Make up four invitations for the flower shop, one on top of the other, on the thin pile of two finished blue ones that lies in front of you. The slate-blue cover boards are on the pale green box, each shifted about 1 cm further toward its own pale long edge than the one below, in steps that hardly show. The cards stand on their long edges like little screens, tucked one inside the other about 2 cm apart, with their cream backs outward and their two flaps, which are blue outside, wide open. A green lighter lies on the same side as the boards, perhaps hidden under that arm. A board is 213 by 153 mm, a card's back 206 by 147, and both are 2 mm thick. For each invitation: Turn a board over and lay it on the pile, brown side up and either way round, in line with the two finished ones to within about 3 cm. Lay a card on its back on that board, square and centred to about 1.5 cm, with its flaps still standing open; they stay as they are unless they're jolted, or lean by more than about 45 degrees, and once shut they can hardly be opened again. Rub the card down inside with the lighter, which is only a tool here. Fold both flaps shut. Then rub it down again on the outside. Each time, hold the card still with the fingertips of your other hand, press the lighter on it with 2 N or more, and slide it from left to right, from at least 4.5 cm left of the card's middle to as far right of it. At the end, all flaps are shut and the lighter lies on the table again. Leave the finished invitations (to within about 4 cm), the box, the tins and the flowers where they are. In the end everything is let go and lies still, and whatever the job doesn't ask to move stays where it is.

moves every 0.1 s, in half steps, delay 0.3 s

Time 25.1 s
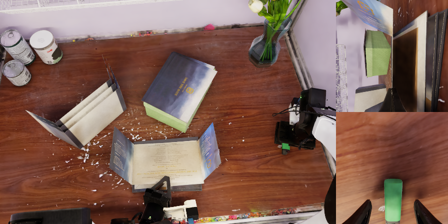C564 R588713326503599515598500481062 L492703294529529591501595470002

hold
hold
hold
hold
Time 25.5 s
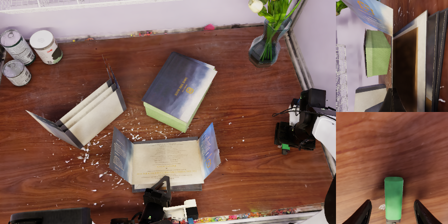C564 R588713325502599514598500481062 L492703294528529591501595470002

L500492504
L502486508502496500500
L505488514
L509488517502494498500
L513488517
L515494511
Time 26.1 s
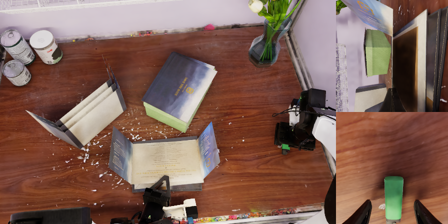C564 R587713325502599513598500481062 L491703294527529592501595470002

L516500507
L516500503
L516498503
L516496501
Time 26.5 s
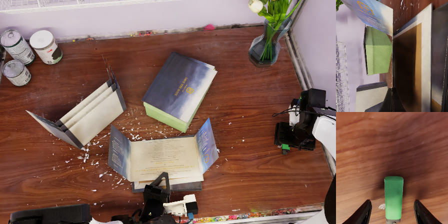C564 R587713325502599513598500481062 L491703296525529593500596470002

L516496501
L516496501
L516496501
L514496501
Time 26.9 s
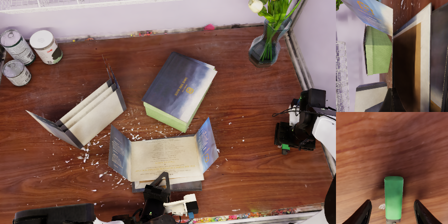C564 R587713325502599513598500481062 L491703297525528593501596471002

L510496499
L506496498
L504498498
hold
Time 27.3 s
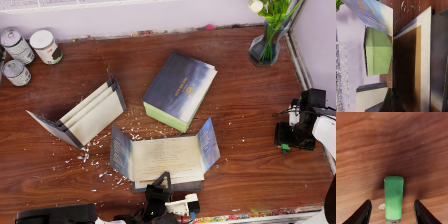C564 R587713325502599513598500481062 L492703297525528593501596471002

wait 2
L502502498498500500500
L500506498496502502500
L500508496
L496508494496504502500
L497508488496506502500
L495510484496508504500
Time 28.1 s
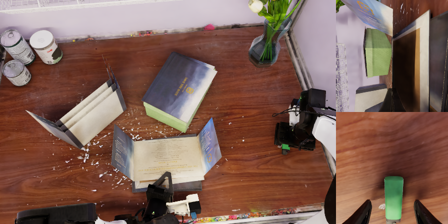C564 R587713325502599513598500481062 L493703297525528592501595470002

L491512483496510504500
L487512479496512504500
L487512479496512504500
L487512479496514506500
L489510481496512506500
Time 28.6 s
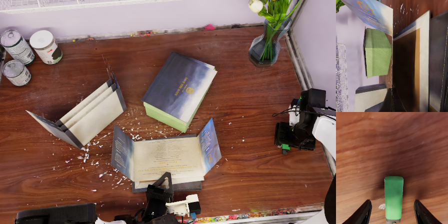C564 R587713325502599513598500481062 L492703296526528592501595470002

L491510481498512504500
L493506486498510504500
L495500488500506502500
L496498492
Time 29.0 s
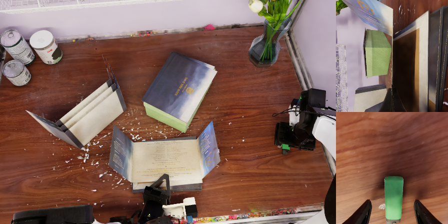C564 R587713325502599513598500481062 L491703295529528591501595470002

L498494492500504500500
L498494492
L498496492
L496496494
L496496494
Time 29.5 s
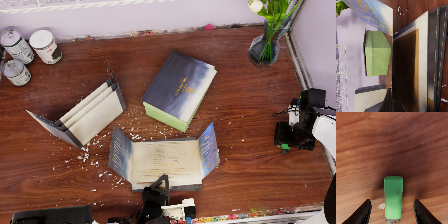C564 R587713325502599513598500481062 L491703294530528591500595470002

L496496494
L496496494
L496496494
L496498498
hold
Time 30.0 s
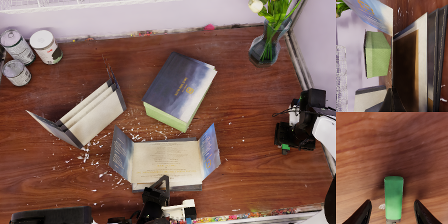C564 R587713325502599513598500481062 L491703294531529591500595470002

hold
hold
hold
hold
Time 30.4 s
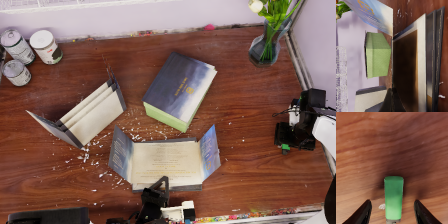C564 R587713325502599513598500481062 L491703293532529590500595470002

L500490500
L500482500
L500476502
L502478504502496500500
L501488510500492502500
L503492516500486502500
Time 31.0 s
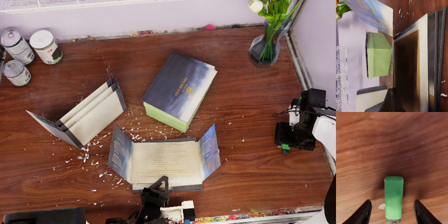C564 R587713325502599513598500481062 L491701293532529590500595470002

L503492518500484500500
L503494518502484496500
L497504516502486496500
L495512514502488498500
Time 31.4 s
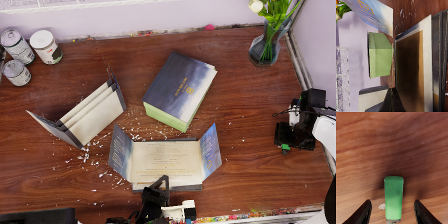C564 R587713325502599513598500481062 L492700294531529590499595470002

L497512510500490498500
L499510510500490494500
L501510510502492492500
L501510510502492494500
